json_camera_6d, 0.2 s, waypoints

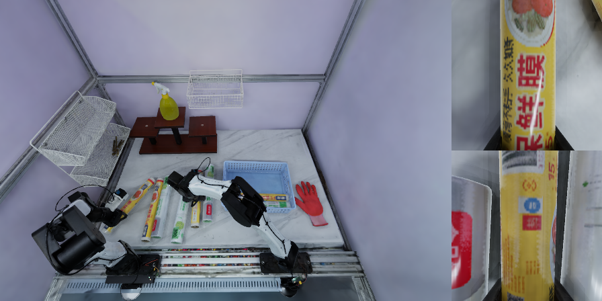R -140 224 921, 3 35 93, 100 -6 -1, 38. L -479 296 862, 22 32 92, 88 34 -32, 38. Camera 884, -1 -63 -78
{"right": {"position": [-0.140, 0.224, 0.921], "rotation": [-0.049, -0.933, 0.356, 0.998, -0.057, -0.012], "gripper": 0.038}, "left": {"position": [-0.479, 0.296, 0.862], "rotation": [0.417, -0.886, 0.204, 0.882, 0.341, -0.324], "gripper": 0.038}}

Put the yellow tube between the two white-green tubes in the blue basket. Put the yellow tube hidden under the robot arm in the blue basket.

{"right": {"position": [-0.142, 0.170, 0.858], "rotation": [-0.044, -0.944, 0.326, 0.999, -0.046, 0.000], "gripper": 0.000}, "left": {"position": [-0.480, 0.254, 0.816], "rotation": [0.416, -0.892, 0.174, 0.882, 0.350, -0.314], "gripper": 0.000}}
